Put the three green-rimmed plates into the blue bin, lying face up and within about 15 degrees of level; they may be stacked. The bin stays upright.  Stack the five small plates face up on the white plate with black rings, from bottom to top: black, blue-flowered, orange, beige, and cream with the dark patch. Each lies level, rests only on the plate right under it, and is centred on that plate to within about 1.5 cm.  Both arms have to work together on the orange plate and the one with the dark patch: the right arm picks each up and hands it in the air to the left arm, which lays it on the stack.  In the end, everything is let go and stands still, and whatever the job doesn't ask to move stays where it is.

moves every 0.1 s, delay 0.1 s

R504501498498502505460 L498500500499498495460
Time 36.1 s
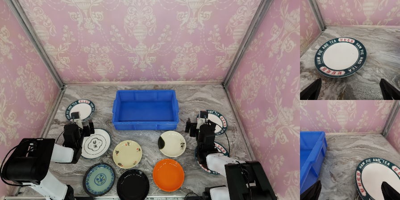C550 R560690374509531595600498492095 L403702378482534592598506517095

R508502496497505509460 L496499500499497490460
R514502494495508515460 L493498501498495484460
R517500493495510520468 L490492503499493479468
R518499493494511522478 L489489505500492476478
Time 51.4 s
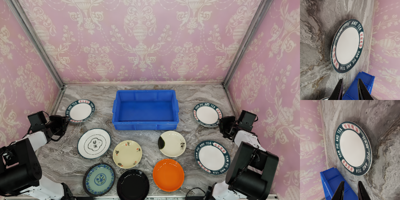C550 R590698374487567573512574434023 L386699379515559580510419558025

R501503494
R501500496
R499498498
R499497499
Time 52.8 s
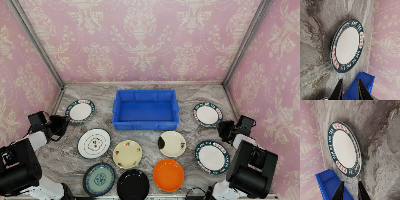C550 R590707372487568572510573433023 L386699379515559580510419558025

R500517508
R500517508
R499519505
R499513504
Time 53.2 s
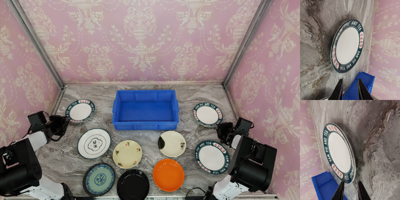C550 R591710373488567574510575434023 L386699379515559580510419558025

R498512505
R497512506
R496514507
R495515507
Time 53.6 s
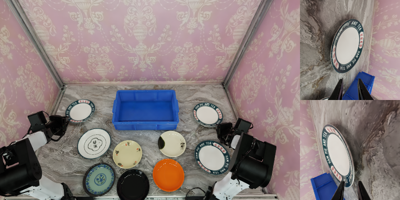C550 R591712374488566574511575435023 L386699379515559580510419558025

R496514506
R498511505
R499509504
R499507503
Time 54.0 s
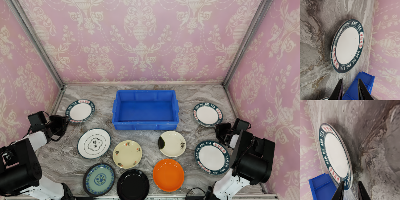C550 R590713375487566574510575435023 L386699379514559580510419558025

R498507502
R498508502
R498508502
R499507502
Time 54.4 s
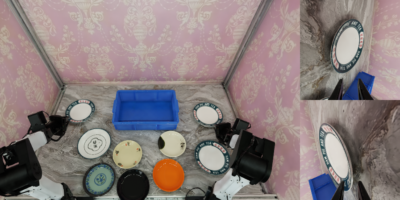C550 R590715375487567573510575434023 L386699379514559580510419558025

R500503501
hold
R501498502
R500498502
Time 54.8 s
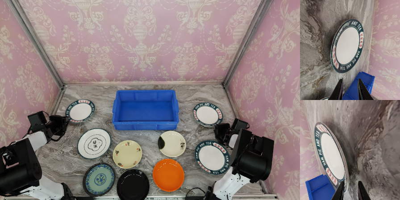C550 R590715375488567573510574434023 L386699379514559580510419558025

R500498502
R501498502
R501498501
R501498501
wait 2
R500502507
R498505512
R497506517
R496505518
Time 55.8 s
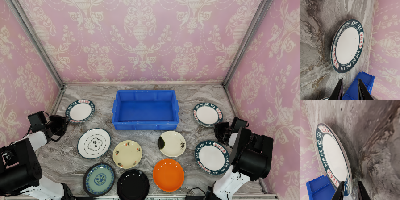C550 R589716379487567573511574434023 L386699379514559580510419558025

R498503517
R499501515
R499502508
R500501504
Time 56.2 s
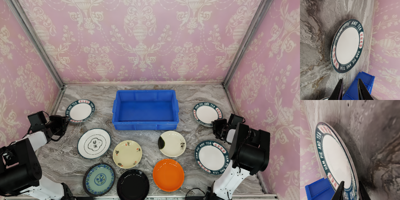C550 R589717383487567573511574434023 L386699379514559580510419558025

R501501500500501500477
R501501498501501500477
R501499498501501500492
R499502494498501501494
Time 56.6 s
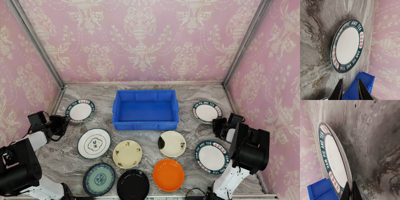C550 R589715385487565575511576436006 L386699379514559580510419558025

R499493493497501501494
R499483493497501501494
R499464493
R499446494
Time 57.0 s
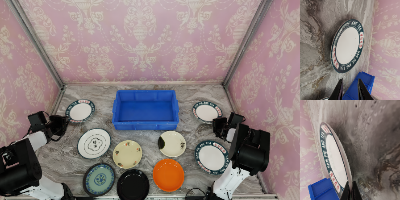C550 R589714383487568572510573433006 L386699379514559580510419558025

R490432498503494502495
R481425500506487504495
R465432499507480507495
R451441495506475510495
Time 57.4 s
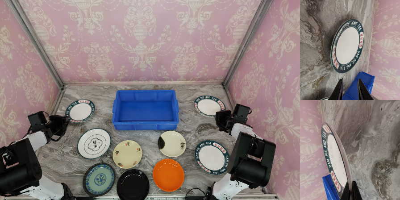C550 R587694385482565574513576436006 L386699379514559580510419558025

R438448494506473510495
R430449494508472510495
R434452495509474508495
R442454496510477507495
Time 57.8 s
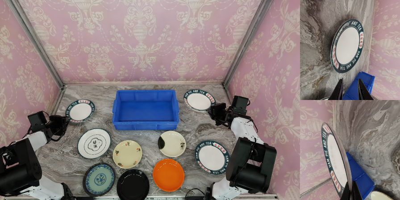C550 R567682385458560568521579443006 L386699379514559580510419558025

R450457498510480506495
R452460499510482505495
R451461499510482504495
R450462499510482503495
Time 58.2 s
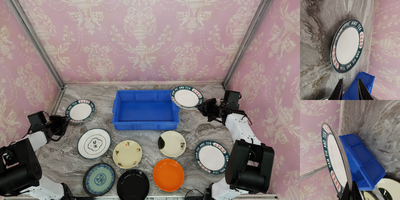C550 R555677385447557563526582449006 L386699379514559580510419558025

R450464500510483502495
R450468501509483502495
R451473501508484501495
R451480503507484500495
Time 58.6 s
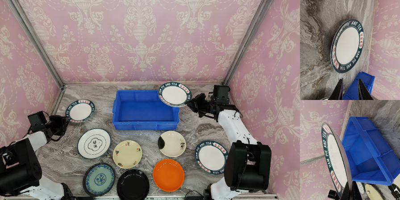C550 R538669386436553556534585459006 L386699379514559580510419558025

R452487504506485499495
R453492505505486499495
R456497506504487497495
R458500508504488496495
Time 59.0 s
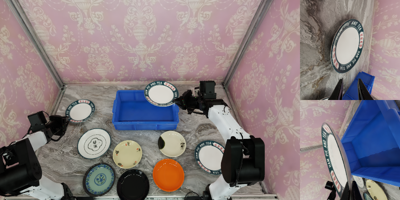C550 R522669388430554547541584465006 L386699379514559580510419558025

R459503510504488495495
R463511509503489494495
R469516508503490494495
R475517507503492494495
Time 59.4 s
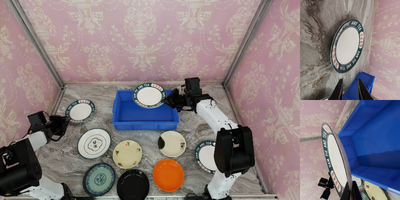C550 R510676390429558539550581469006 L386699379514559580510419558025

R480514506503493495495
R485508506504494497495
R488504506504495498495
R490501505504495499495
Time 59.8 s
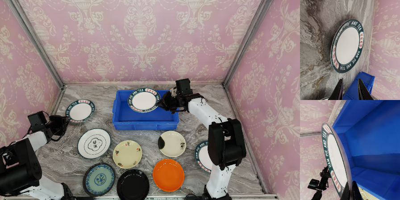C550 R506682391430562535555578470006 L386699379514559580510419558025

R491499505504496499495
R491499504504496499495
R491498503504496499495
R491498503503496500495
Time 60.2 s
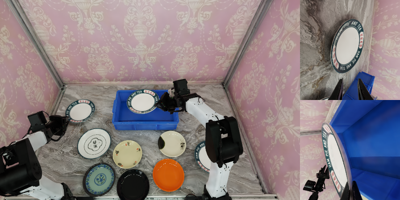C550 R504685392431564534557577472006 L386699379514559580510419558025

R491499503503496500495
R493498502503496500495
R494495502503497501495
R495493502503497501495
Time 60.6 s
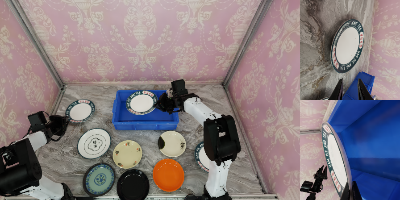C550 R503687393431565533558576472006 L386699379514559580510419558025

R496491502503497501495
R496491501503497501495
R496492501503497502495
R496494500503498502495
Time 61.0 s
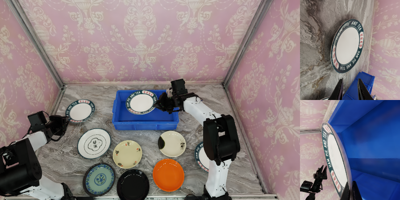C550 R503686393431565533559576473006 L386699379514559580510419558025

R496494499502498502495
R497495499
R497495500
R498495500
